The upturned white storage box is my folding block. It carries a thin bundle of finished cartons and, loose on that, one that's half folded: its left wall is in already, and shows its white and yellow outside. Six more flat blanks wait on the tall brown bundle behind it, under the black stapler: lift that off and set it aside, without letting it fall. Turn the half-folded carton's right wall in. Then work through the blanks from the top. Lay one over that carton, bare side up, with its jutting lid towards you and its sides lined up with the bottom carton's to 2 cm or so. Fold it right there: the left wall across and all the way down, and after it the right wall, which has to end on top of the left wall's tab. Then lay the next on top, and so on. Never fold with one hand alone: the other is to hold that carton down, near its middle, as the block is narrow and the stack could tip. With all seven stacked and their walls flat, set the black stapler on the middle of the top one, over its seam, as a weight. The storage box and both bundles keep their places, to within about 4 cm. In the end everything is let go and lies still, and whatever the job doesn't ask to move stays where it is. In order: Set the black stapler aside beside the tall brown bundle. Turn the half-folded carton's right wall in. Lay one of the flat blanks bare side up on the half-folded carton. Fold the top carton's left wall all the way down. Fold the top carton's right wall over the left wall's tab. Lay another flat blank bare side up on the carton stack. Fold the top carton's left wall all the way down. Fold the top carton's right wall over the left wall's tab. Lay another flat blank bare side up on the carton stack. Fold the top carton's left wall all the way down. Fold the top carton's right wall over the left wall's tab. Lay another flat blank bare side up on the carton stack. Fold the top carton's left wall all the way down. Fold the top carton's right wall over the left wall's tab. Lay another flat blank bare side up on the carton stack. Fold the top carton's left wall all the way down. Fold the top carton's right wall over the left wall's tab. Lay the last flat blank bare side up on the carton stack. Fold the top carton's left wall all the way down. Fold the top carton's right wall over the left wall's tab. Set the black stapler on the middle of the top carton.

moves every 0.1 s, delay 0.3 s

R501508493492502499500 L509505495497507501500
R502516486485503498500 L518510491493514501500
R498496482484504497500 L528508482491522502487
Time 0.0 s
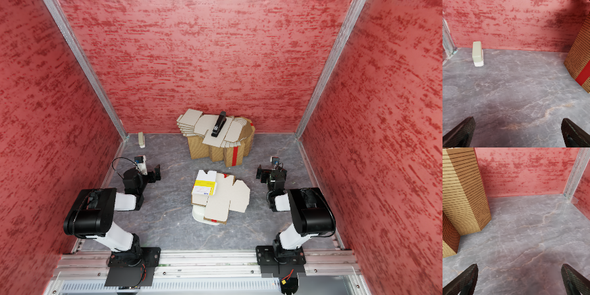C550 R564699391508531595600498492087 L409699389500531595600496501088

R492471482487504497500 L535502476491529502487
R487440487494505497500 L535494473494531503483
R487427489497506498500 L534494472494532503489
R485425493499510498500 L534494472494531502485
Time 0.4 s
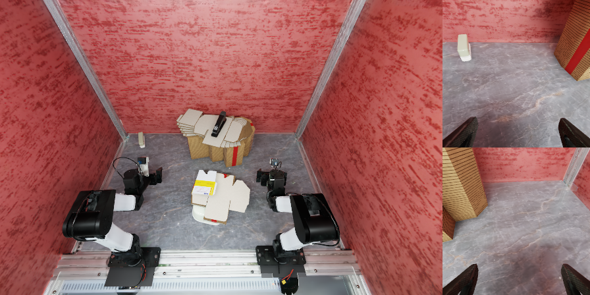C550 R564701387510542590600495492087 L414701387511536592599496489079

R483426496500512499500 L532491473494531502490
R470437508501514500500 L531484475496531502485
R461445517503516502500 L529481476498531502490
R451469527500516501492 L529482474497531502485
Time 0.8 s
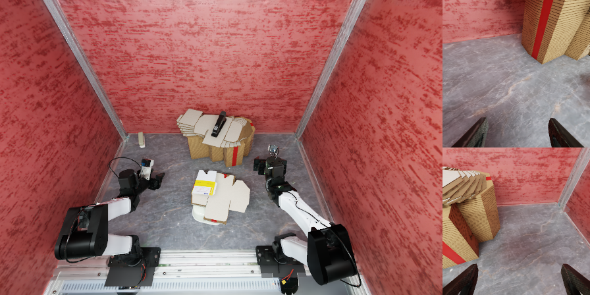C550 R556673387511537592599494490087 L422699379535542584593496463058

R446485531498516501492 L529484473497530502490
R447493532496516500492 L528483472497530502485
R447493531496515499500 L527482471497530502490
R452492528497514499495 L528480471498530502486
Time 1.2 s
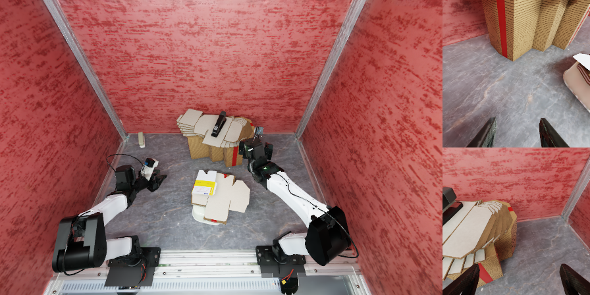C550 R537656396517535592598496483082 L430694374556545570579497439040

R456493524497512498500 L528481471497529501491
R463494520497511498500 L528483471496529501486
R467495518497509497500 L528485472495528500490
R474495514499508498500 L525483477496525500491
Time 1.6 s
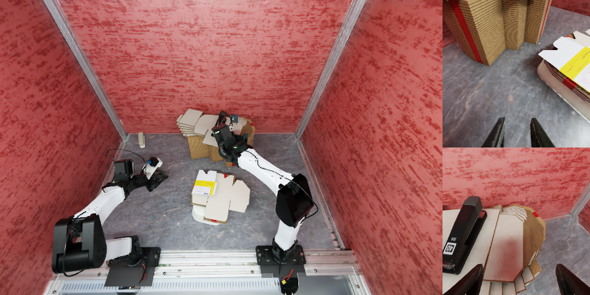C550 R515654409525538589597495475075 L436688369569548553561500421021

R478495511500506498500 L523482480497521499500
R485494507501504500500 L517484488499515498494
R489492506503503501500 L513485494500510498500
R496495502502503500500 L508489496500506497500
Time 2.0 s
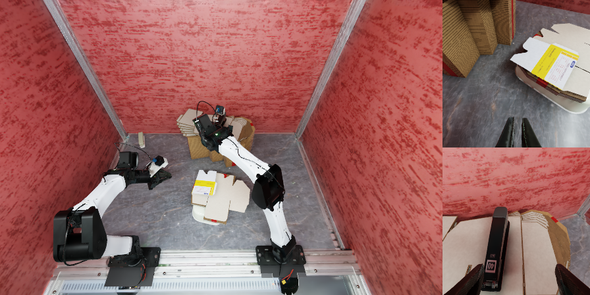C550 R501651417529539587595496470074 L443684365578552534540499408004

R499497500502503499500 L506490497500504497500
R501500498501503499500 L505492496500503496500
R501501498501503498500 L505491496500503496500
R501501498 L505491497500503496500
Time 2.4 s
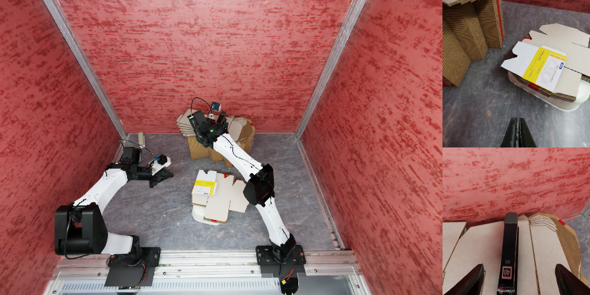C550 R497649420529538588595499469074 L446682364580553528532500405000

R501501498 L504491497500503496500
L504492497500502497500
L503495498
L502498498
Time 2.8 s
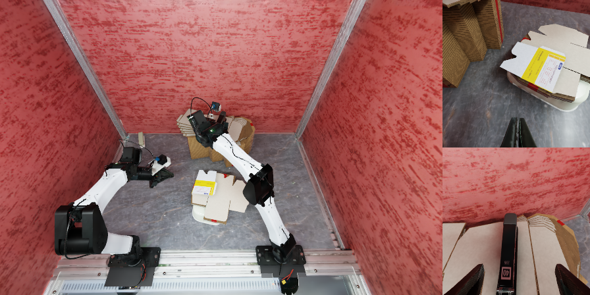C550 R497649420530538588595498468074 L446681363581553527532500405000

hold
hold
hold
hold
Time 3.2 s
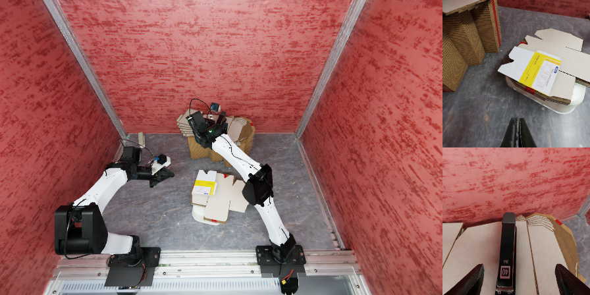C550 R497649419532537587594497466074 L447680363582551525530499405000

hold
R498504506499499500494
R497507511499499500494
R495515523500499501491
R494523532500499501494
R496527535501499501492
